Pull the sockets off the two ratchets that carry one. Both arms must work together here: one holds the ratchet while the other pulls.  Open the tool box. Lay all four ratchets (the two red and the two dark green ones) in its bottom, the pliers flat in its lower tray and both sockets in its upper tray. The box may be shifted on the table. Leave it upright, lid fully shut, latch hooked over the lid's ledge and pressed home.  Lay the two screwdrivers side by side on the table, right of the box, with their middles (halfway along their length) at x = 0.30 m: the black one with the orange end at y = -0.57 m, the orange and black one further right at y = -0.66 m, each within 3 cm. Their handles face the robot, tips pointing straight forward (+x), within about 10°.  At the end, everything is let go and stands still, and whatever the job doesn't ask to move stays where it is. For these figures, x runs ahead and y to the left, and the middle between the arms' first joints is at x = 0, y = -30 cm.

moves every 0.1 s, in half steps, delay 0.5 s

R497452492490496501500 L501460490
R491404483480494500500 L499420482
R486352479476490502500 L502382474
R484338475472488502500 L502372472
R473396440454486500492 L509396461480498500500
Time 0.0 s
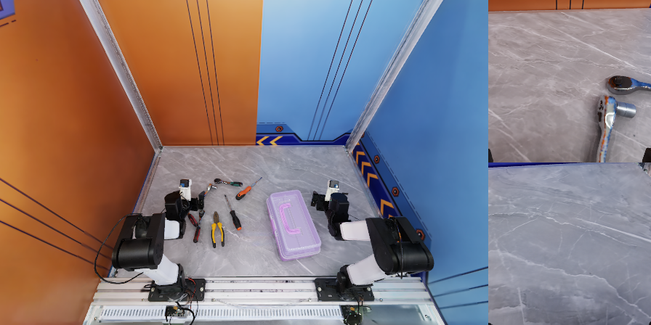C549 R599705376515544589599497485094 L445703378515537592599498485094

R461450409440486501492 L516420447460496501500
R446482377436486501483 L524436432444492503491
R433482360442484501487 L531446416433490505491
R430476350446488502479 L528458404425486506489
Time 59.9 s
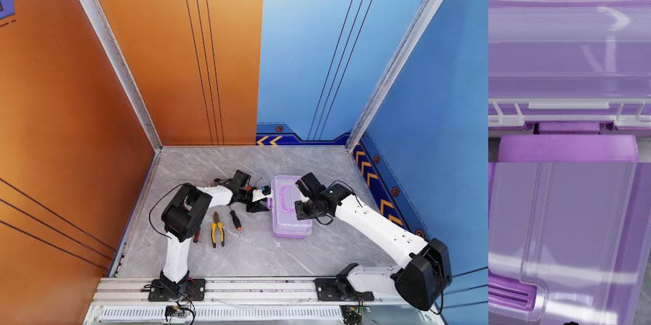C549 R562688342494595530599502513000 L531708360587550497495503400046

R508528479486498495500 L514478475490520475500
R508528479486498495500 L514478475490520477519
R508528479486498495500 L512478475492520479519
R508528479484498495500 L510482477489518481512
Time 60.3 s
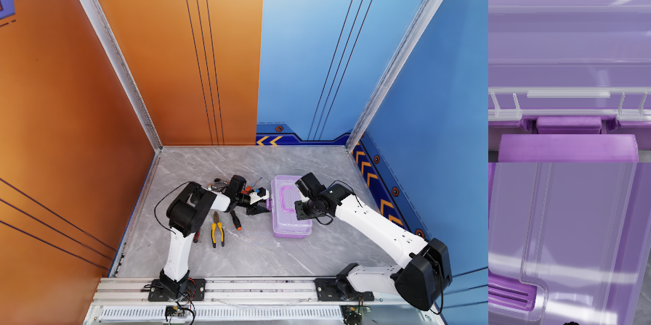C549 R562688342494595530599502513000 L533710360593536497495503400046

R508528481486498495500 L505494486487510489500
R508528479486498495500 L501498492485506491500
R508528479486498495500 L500500494485506493500
R508528479486498495500 L480486496489506489500
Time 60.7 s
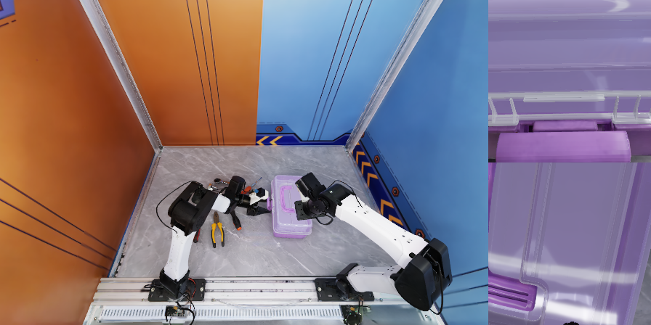C549 R562688342494595530599502513000 L534709359595530494492504400058

R508528479486498495500 L458470499491506483500
R508528479486498495500 L444468495487508487500
R508528479486498495500 L442466493485508489500
R508528479484498495500 L452466492483508493500
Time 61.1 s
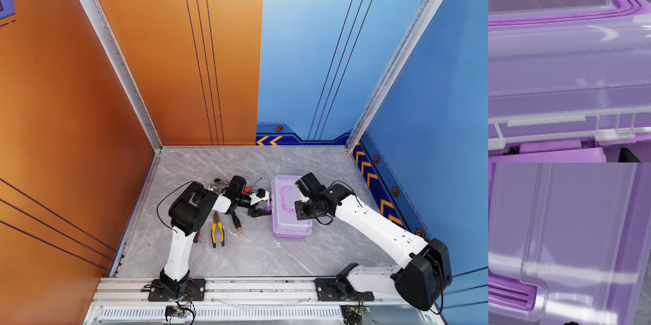C549 R562688342494595530599502513000 L535707358596526491489507401064

R508528481486498495500 L465478487480506494500
R508528479486498495500 L469492491480504500500
R508528481486498495500 L472498498482500505500
R508528481486498495500 L474496504484498505500
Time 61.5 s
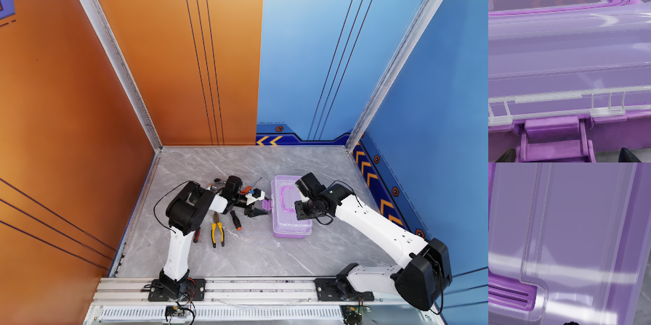C549 R562688342494595530599502513000 L530706358597525491489508401064

R508528481486498495500 L475490512486496505500
R508528481486498495500 L478488518488494505500
R508528479486498495500 L480486524490492505500
R508528481486498495500 L484486525490492505500
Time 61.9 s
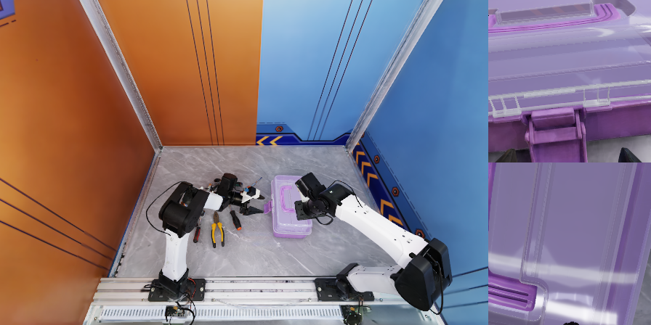C549 R562688342494595530599502513000 L525703358596525489487509401064

R508528481486498495500 L486486521488492501500
R508528479486498495500 L491488517486492499500
R508528479486498495500 L493488517486492497500
R508528479486498495500 L495488518486494497500
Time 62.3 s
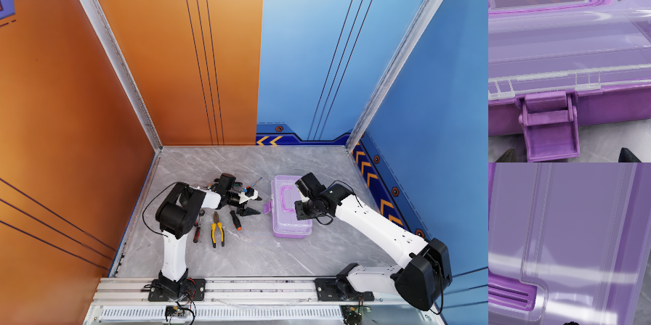C549 R562688342494595530599502513000 L522704357595529489486508401064

R508528481486498495500 L495488516486494497500
R508528481486498495500 L495486516486494497500
R508528479486498495500 L495486518486494497500
R508528481486498495500 L495486518488492495500
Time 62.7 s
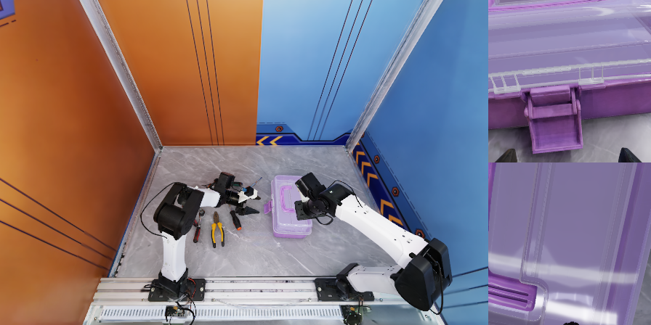C549 R562688342494595530599502513000 L521704358594532490487508401064

R508528479486498495500 L494484520488492495500
R508528479486498495500 L496484520488492495500
R508528481486498495500 L497484518488494495500
R508528481486498495500 L495484518488494495500
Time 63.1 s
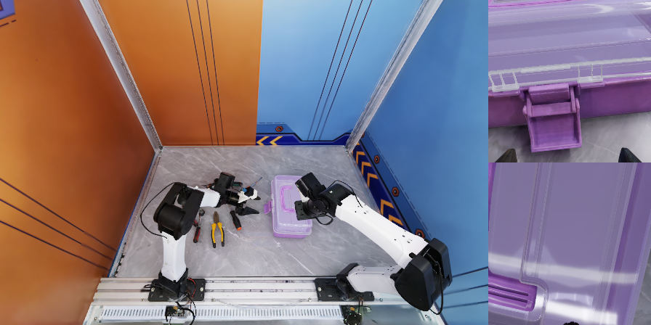C549 R562688342494595530599502513000 L521704358594532490486508401064

R508528479486498495500 L497484518488494495500
R508528479486498495500 L495484518486494495500
R508528481486498495500 L497484518486494495500
R508528479486498495500 L497484518486494495500
R508528479486498495500 L497484518486494495500
R508528481486498495500 L497484518486494495500
R508528481486498495500 L497484518486494495500
R508528481486498495500 L497484516486494495500
R508528479486498495500 L499488508488496495500
R508528479486498495500 L500492502488498495500
R508528481486498495500 L502494498490500497500
R508528481486498495500 L502494498490500497500
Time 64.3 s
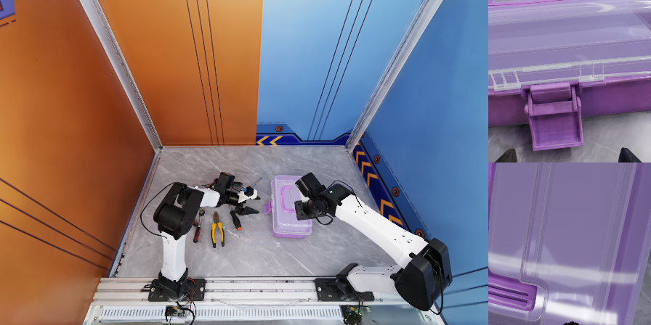C549 R562688342494595530599502513000 L521704359594532490487508401064

R508528479486498495500 L502494498490500497500
R508488479486498495500 L502498496490500495500
R508450479486498495500 L504500494488500495500
R501426488492502497514 L504500494488500495500
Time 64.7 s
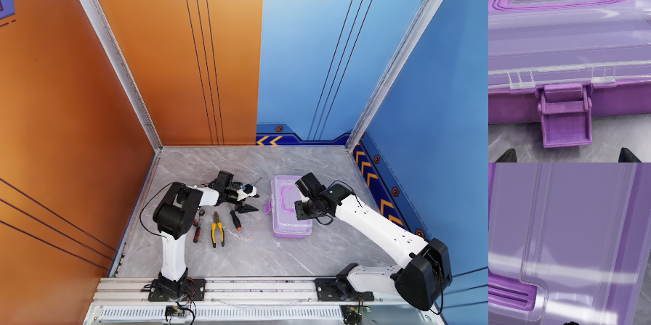C549 R562688342494595530599502513000 L520703360595532492490507401064

R490406505508504501508 L503502492488502495500
R472426530529510508518 L501504490488502497500
R458454547545516512513 L501504490488502497500
R447468566561524517525 L501504490488502497500
R441468582572528522517 L501504490488502497500
R438456595578532526526 L501504490488502497500
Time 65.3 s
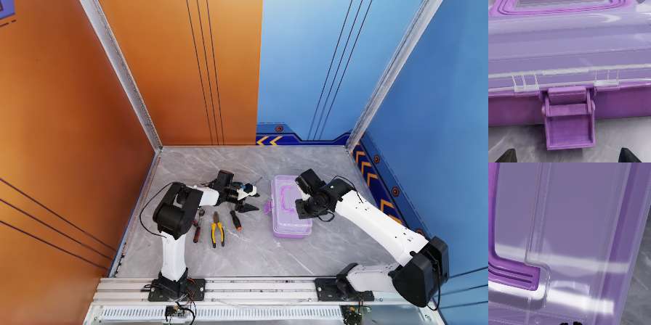C549 R562683341495597526599502513007 L520702361595531493490507401064

R435446603584532529518 L501504490488502497500
R435442603586534531525 L501506490488502497500
R438446599586534533517 L501506492488500499500
R455458583566528527509 L500508494492500499500
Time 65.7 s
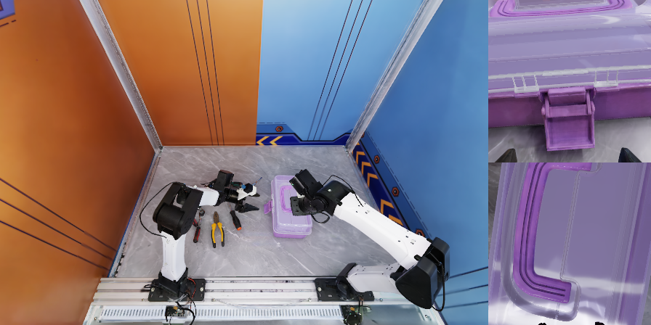C549 R555681344493591540599502511034 L520702361595531493490507401064

R471464566548522524500 L500508496492500499500
R484468547534516521500 L500508496494500500500
R489478533527512518500 L500510494
R494496526519510514500 L500510496
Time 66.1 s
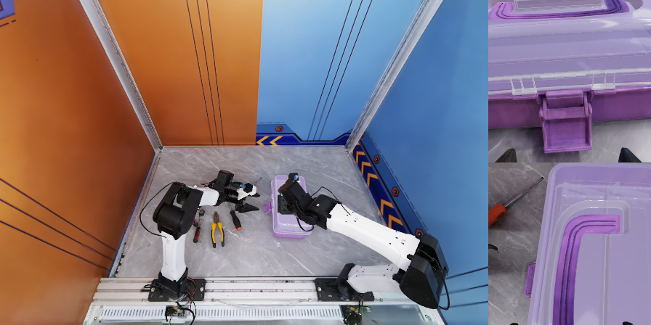C549 R546682354492574567600507504067 L520702361595530492490505401064

R494504522515510511500 L500510496
R496502520515508509500 L500510494
R497496518515508511500 L500510494
R501500516511508509500 L500510494
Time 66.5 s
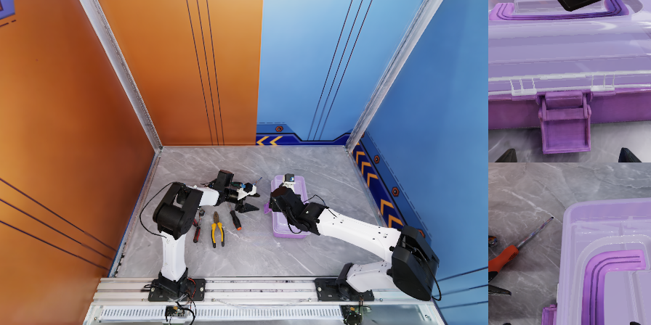C549 R541684360493561579599512500071 L521701360595529491490504401064

R503508512508508505500 L500510494
R505516508506506502500 L498510494
R510522505504506500500 L498512494
R514518505502506500500 L498512494
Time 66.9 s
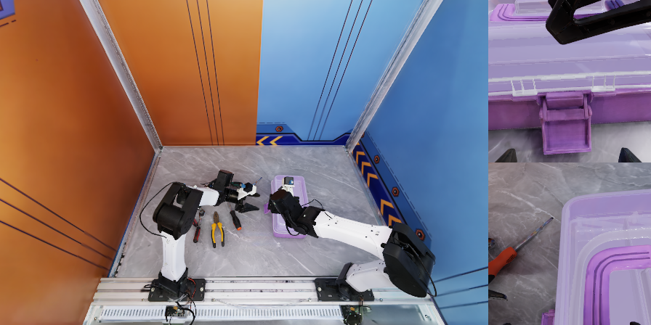C549 R541688362492559581599514499071 L521701361595529491490504401064

R514518503 L498512494
R514518501496504496495 L498512494
R514518501496504496495 L498512494
R514518501496504496490 L498512494
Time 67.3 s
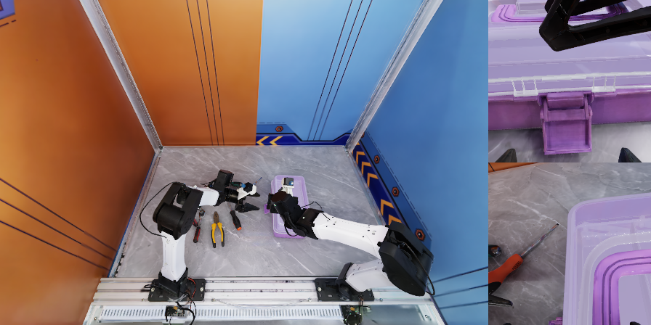C549 R540688363491554584598518499071 L521701361595529492490504401064

R510518501496502496490 L498512494
R508516501496502498490 L500510496
R504516498496500498490 L500506498
R502516498496500500490
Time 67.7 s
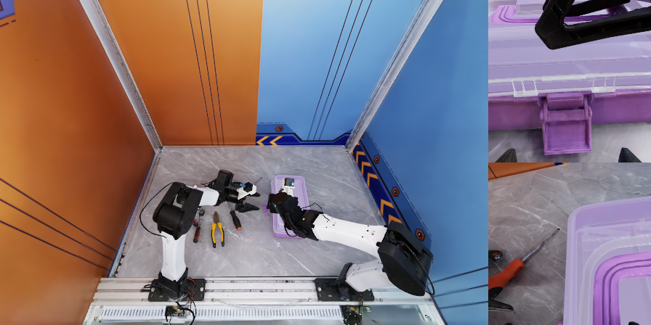C549 R540688363491552585598520499068 L521701361595529491490504401064

R500514498494500500490
R496514498494498502490
R494512498494498502490
R492512499496498502490
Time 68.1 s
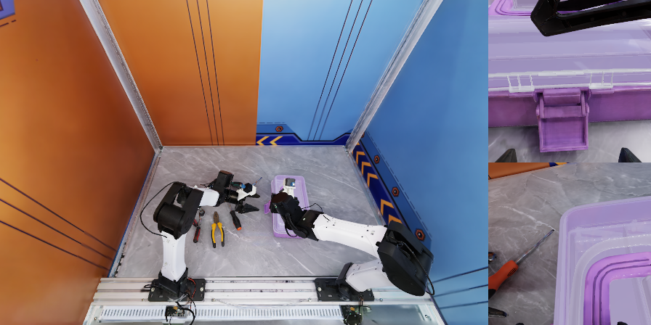C549 R541689363493552585598518497054 L520702360595529491490502401064

R492510499496496502490
R492510499496496504495
R492510499496496504495
R500490498495496510495
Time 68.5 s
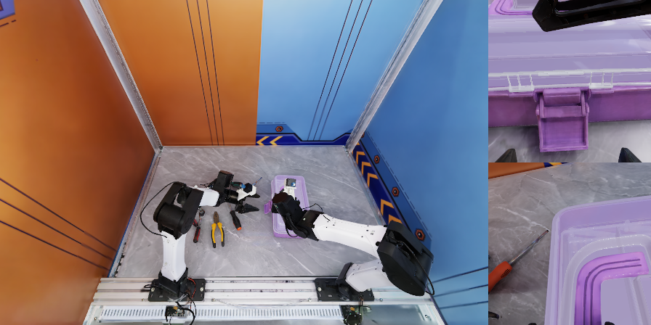C549 R543689364495552585598517496041 L520702360595529491490502401064

R510472497497496518505
R520454498497496534500 L491462517500500500495
R528440496500498548500 L481426533500498500495
R540428497503498564500 L474396546502498500490
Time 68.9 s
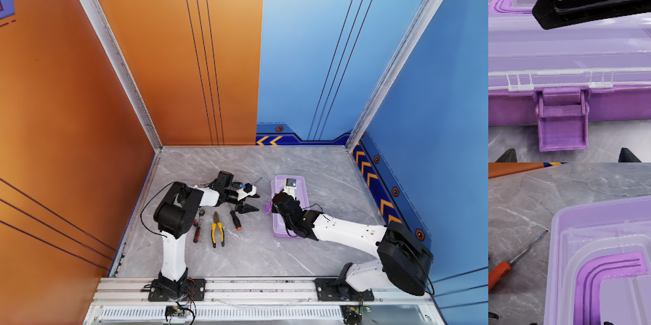C549 R543689364495552585599517496040 L520702360595529491490502401064

R550420498504500575500 L470374552506496498490
R562420499505500583500 L473384534504498498490
R566422497505500587500 L476406518502500500490
R569430496507496591500 L524424504500502500490
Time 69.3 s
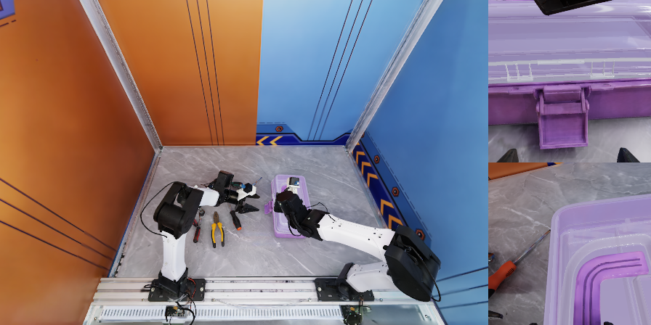C549 R544687363489553584597524497040 L520702360595529490490500401061

R571436494507494591500 L568426498500502500490
R567450493505492589500 L603426494502500500490
R563460493505490583500 L623426494504498500490
R555472492504490577500 L616436505506492500490
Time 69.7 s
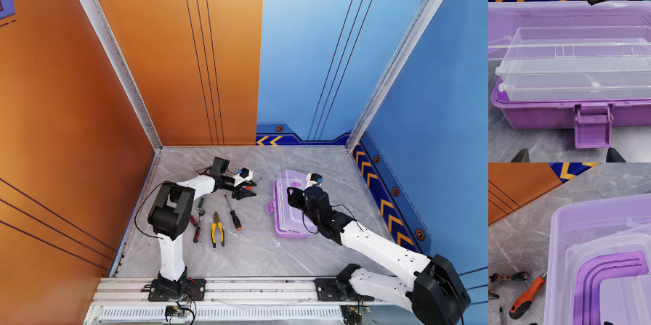C549 R553678363475547585586551497040 L517689369596529494493502400048

R551480490504488571500 L607450517506488500490
R535486491503488558500 L617470521506486502490
R521484492504488548500 L633484519504486502490
R502482494504490530500 L619470518506486500492
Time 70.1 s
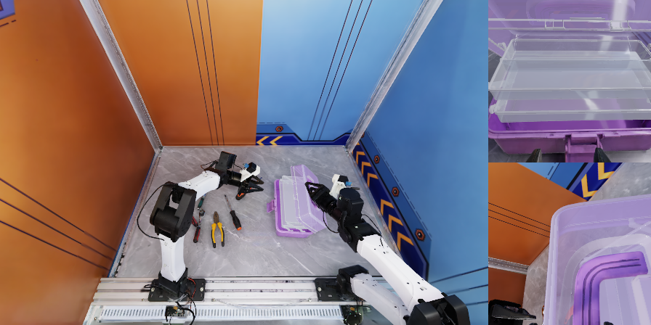C549 R570670363459528587551586497040 L527680367595528488488499401031

R493482493502490520500 L595452518506486500493
R487486493501490512500 L568440524508484499495
R487486493499490510500 L556438529508484499495
R487486493499490510500 L534462523506486500500
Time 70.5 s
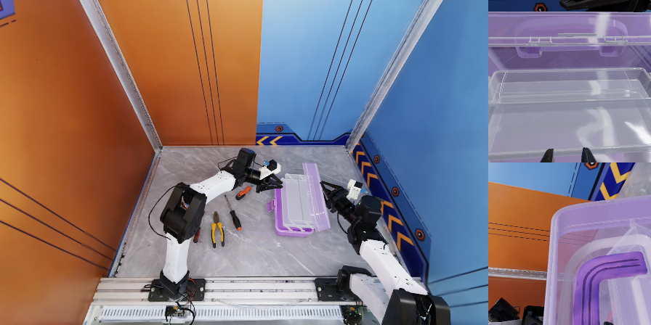C549 R581668363454511588521598499040 L546674365595528487486500401016

R487486493499490510500 L518484520502488504500
R487486493499490510500 L509496513502488504500
R487486493499490510500 L505492516502490502500
R484486495501490510500 L505488514504490500505
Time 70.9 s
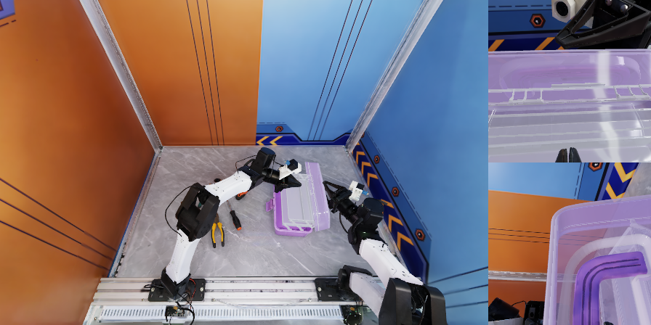C549 R582669363454507588514599499040 L562670364595527487486501401001

R484486495499490510500 L505486514506492500500
R486486495501492508500 L505486514506492500500
R487486493502492506500 L505486514506492500500
R487486493502492506500 L505486514506492500500
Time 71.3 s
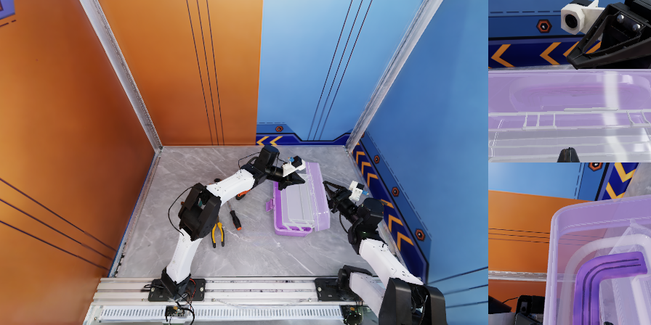C549 R582669363454507588514599499040 L565668365595528489488500401000

R486488495502492506500 L505486514506492500500
R486486495502492506500 L505486514506492500500
R486486495502492506500 L505486514506492500500
R486486495502492504500 L505486512506492500500
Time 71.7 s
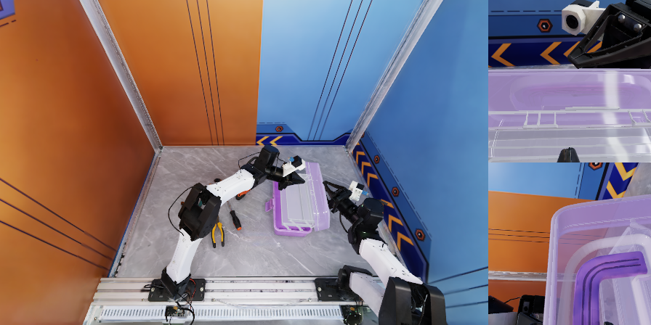C549 R582669363453507588513599499040 L565668365595528489489500401000

R486486495502492504500 L505488508504494500500
R486486495502492504500 L502494504
R486486495502492504500 L502494502
R486488495502492504500 L502494500
R488486495502492504500 L502494500
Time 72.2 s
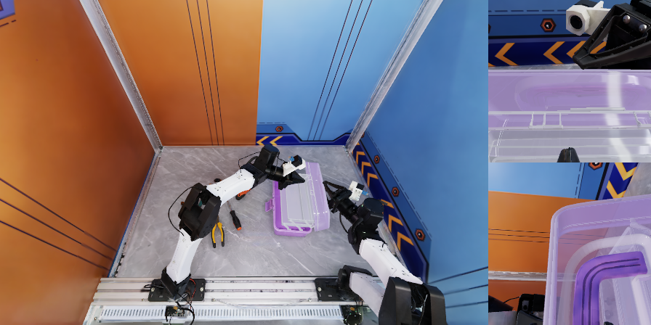C549 R582669363453507588512599499040 L565668366596528491491501400000

R490488495502494504500 L502494500
R492488497502494502500 L500494500
R492488497 L502492500
R494488498 L502494500
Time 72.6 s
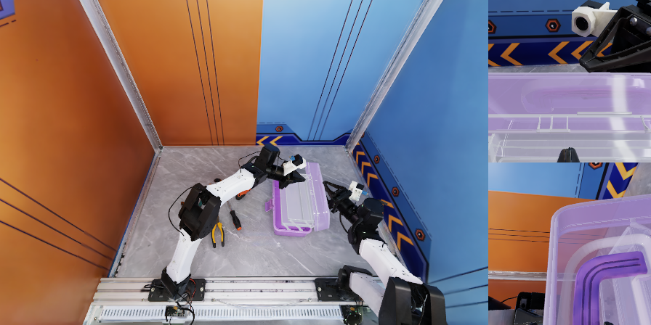C549 R582669363453507588512599499040 L565667367595529493492501400000

R494488498 L502492500
R494488500 L502494500
R496486500 L500494500
R496486500 L500494500
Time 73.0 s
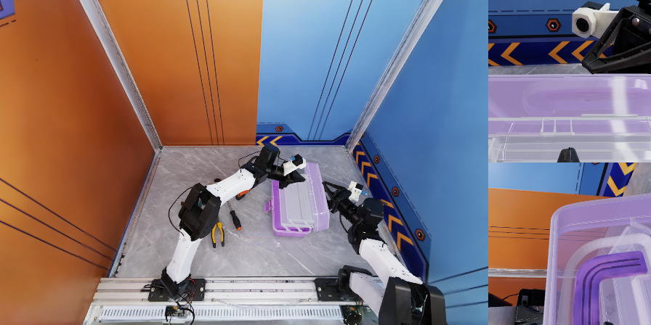C549 R582669363451507587511599498040 L565667367595529493493501400000

R498486500 L502494500
R498486500 L500494500
R498486500 L500494500
R500486502 L500494500
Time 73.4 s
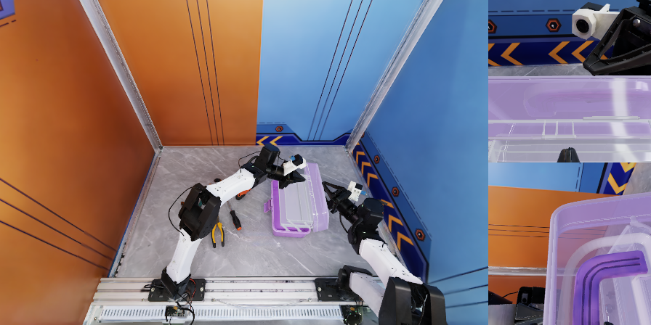C549 R581669362450507586511599498040 L565667367595529493493501400000

R500486502 L502494500
R498480502504500502514 L500494500
R496472502504502500511 L500494500
R518466503506504498507 L502494500
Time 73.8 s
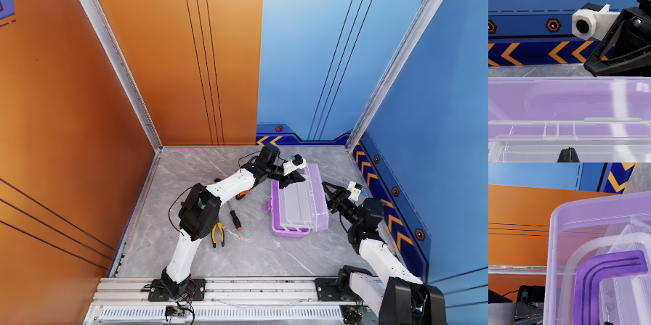C549 R581669362450507586511599498040 L565667367595529493493501400000

R536464503508502495500 L502494500
R552458502509502493500 L502492500
R562454505513502491500 L502492498
R552446498514502475500 L502492500
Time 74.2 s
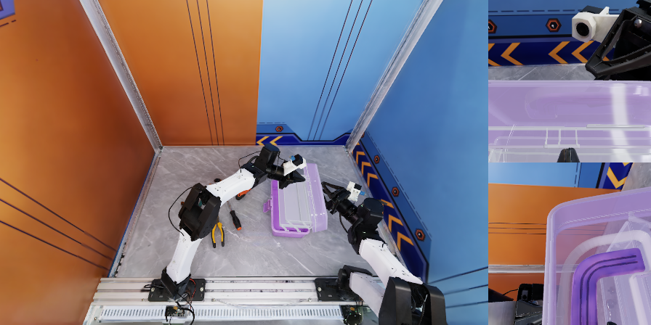C549 R580669362449507586508600496047 L565667367595529493493501400000

R541442491513502459500 L502492500
R530436480515502439500 L502492500
R524434472514504427500 L502492500
R523450468510506421500 L502492500
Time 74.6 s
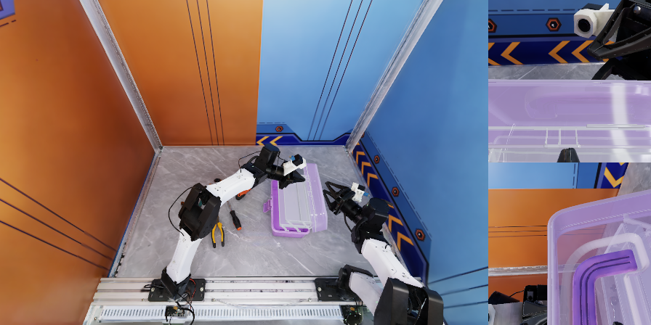C549 R585668361448508585505600494051 L565667367595529493493501400000

R525464466505508418500 L502494500
R525476466501512416500 L500496498
R525478466501514414500
R515478465501512414500
